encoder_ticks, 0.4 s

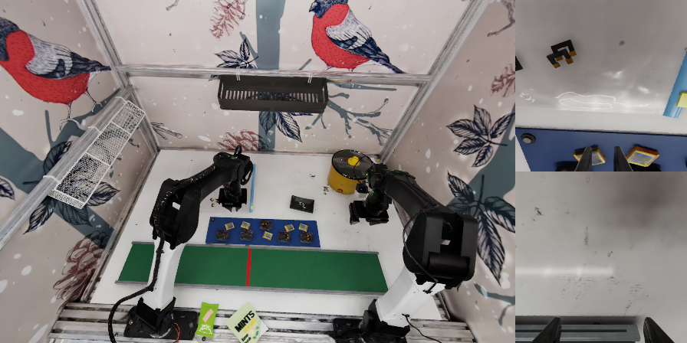R joints -6 104 78 -64 1 -7, 329 -343 79, 0 0 -100, 0 -100 0, 64. L joints -24 127 104 -69 1 -27, 381 131 48, -4 2 -100, 5 -100 -2, 19. Camera -82 29 809, 66 2 -75, 4 -100 1
1976,3233,2936,1322,2056,1974,64,1774,3498,3236,1262,2057,1739,19

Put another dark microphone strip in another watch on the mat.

1976,3233,2936,1322,2056,1974,64,1881,3479,3246,1259,2060,1849,19
